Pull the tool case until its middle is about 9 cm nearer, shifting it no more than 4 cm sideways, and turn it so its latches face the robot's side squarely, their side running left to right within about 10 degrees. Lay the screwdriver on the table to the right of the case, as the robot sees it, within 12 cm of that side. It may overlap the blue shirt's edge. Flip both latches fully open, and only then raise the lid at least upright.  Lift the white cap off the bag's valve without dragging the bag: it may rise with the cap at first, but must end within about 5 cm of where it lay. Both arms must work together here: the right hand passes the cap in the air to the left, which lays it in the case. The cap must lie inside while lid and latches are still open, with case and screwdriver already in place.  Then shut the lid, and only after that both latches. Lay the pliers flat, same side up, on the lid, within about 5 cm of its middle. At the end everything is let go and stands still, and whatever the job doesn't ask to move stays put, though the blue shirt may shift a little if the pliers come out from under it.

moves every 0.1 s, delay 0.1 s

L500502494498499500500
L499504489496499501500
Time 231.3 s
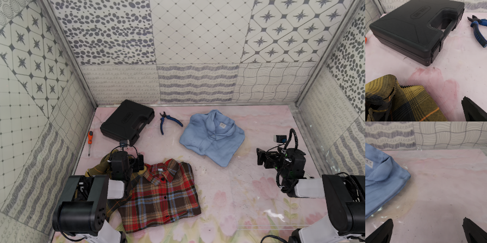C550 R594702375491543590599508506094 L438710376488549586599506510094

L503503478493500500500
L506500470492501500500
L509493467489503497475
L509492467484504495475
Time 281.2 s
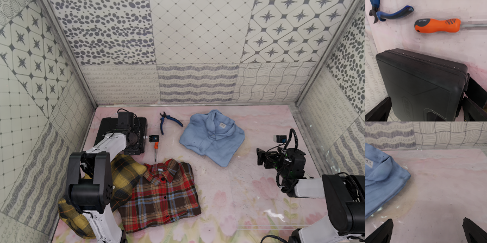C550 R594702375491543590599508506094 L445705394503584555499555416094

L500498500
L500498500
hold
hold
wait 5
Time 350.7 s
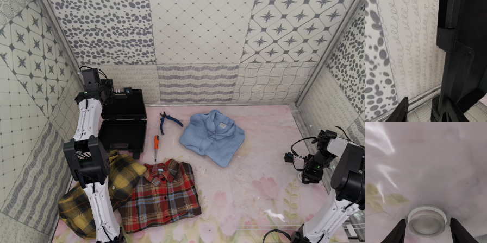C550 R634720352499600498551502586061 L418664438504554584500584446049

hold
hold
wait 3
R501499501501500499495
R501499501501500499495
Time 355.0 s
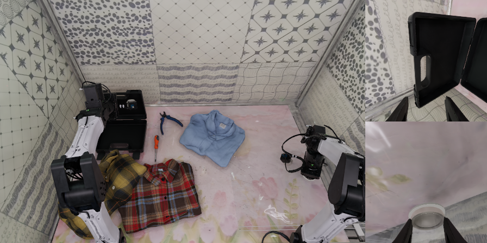C550 R634709350531595498548486586043 L426664417504554584500584446049

R501490506501501497500 L500503500
R502492506501501497500
R502493506501501497500
R502493506501501497500
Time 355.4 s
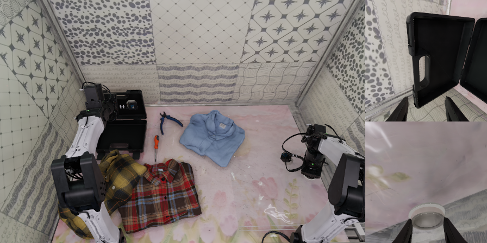C550 R634708350531595499548486586043 L426664417504555584500584445049

R502493506501501497500
R502493506501501497500
R501495504
R501498502
hold
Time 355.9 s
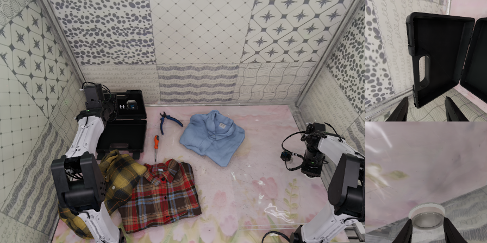C550 R634707351533595499548485587043 L426664417504555584500584445049

hold
hold
hold
hold
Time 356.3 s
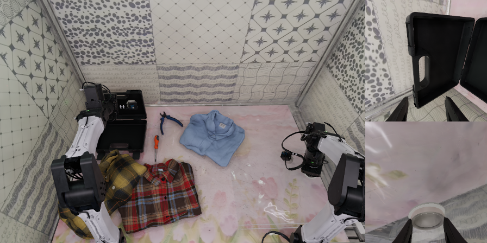C550 R634706351533594499548484586043 L426664417504555584500584445049

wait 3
R499498497498500500500
R499495493497500500500
R499488493497500500500
R499482494497500499500
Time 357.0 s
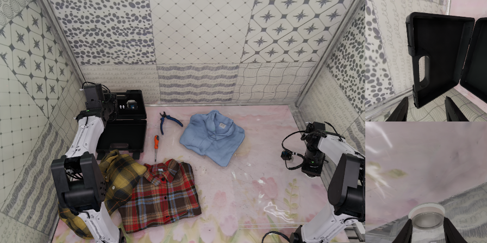C550 R634706351534594498549484586043 L426664417504555584500584445049

R499480499500500499500
R500482502502499499500
R499488501
R499493500
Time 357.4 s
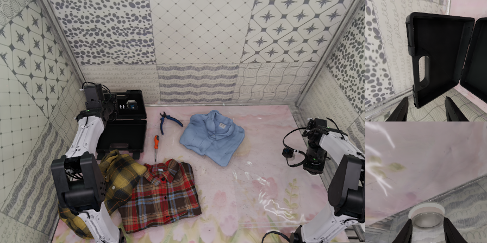C550 R635701352535594498549484586043 L426664417504555584500584445049

R499495499
R499496499
R499496499
R499496499
R499496499
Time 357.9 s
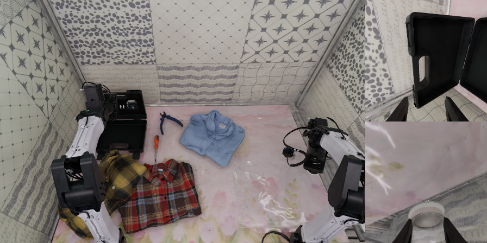C550 R635700352535594499549483586043 L426664417504555584500584445049

R499498499
hold
hold
hold
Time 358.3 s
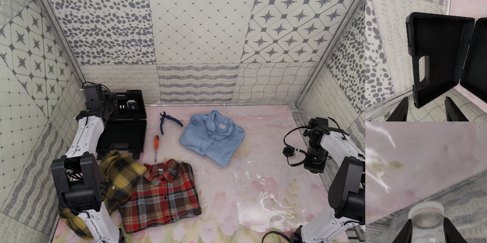C550 R635699352535594500549482586043 L426665417504555584500584445049

hold
hold
R499501499
hold
R499501499
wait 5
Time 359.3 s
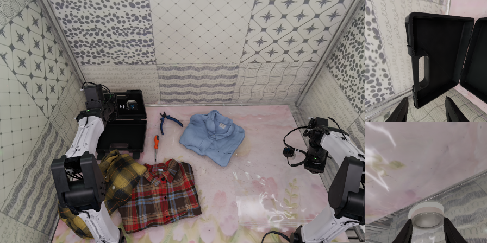C550 R634699352535594499548483586043 L426665417504555584500584445049

hold
R501497496498500499500
R501493493497501497500
R502486494497501496500
R502481495498501494500
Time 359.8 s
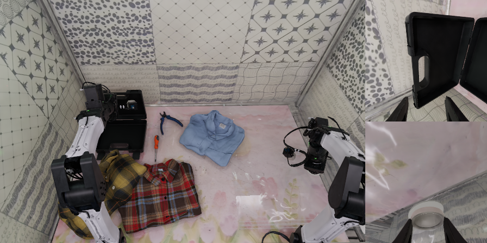C550 R634699351535594498548484586043 L426665417504555584500584445049

R502480500501500494500
R501483504503501495500
R501489503503501496500
R502494502502502497500
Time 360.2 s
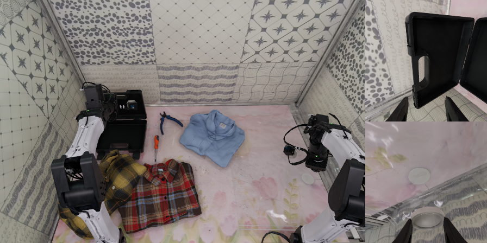C550 R634694351538593499547482587043 L426665417504555584500584445049

R502496500501502497500
R502497500501502498500
R502497500501501497500
R502497501501501497500
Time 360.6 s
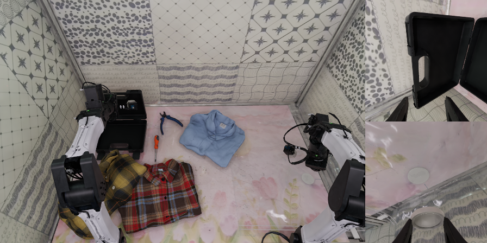C550 R634694351538593499547482587043 L426665417504555584500584445049

R502497501
R502498501
R502499501
hold
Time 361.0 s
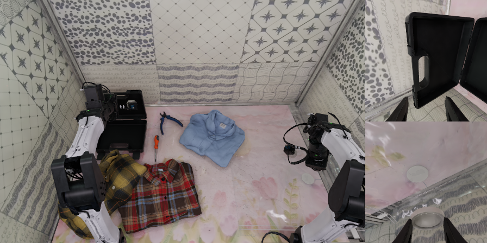C550 R634693351540592499547481586043 L426665417504555584500584445049

hold
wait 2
R493500499500500505500 L508495501503504498500
R485500497499499510500 L517490501507508496500
R476496499501498516500 L530488495509513494500
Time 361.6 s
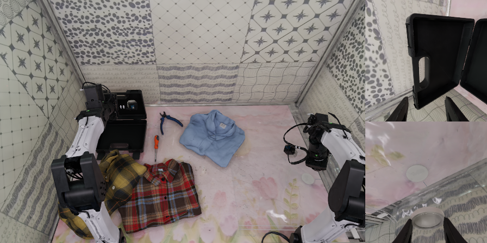C550 R634693351539592499547481586043 L427665417505554584500584446049

R469493500502497521500 L539483489512516493500
R473494500502498518500 L534476489512514495500
R472493500502497519500 L538466488515515494507
R469493500502497521500 L540463487516516494507
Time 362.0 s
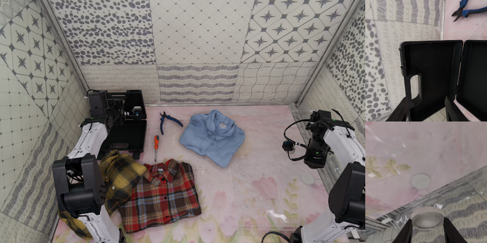C550 R629690353528596503548484586043 L436669414520550584498586449051

R472493501502497519500 L535470486513514494500
R471491502503497520500 L539473484513515493500
R469489503504496521500 L541474482513516493500
R472491502503497519500 L535476483512514494500
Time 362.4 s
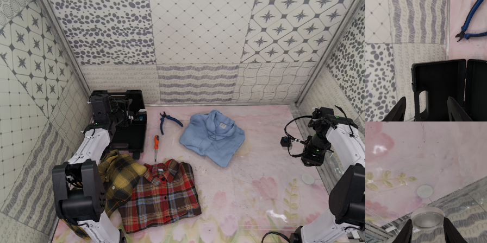C550 R622687354513599507549488586043 L446666410535541584497590458056

R471489503504496520500 L538473483513515493506
R469488503504496522500 L539472482514516492506
R473489502503496519500 L534474483512514493500
R472487503504496520500 L537474482512515493500
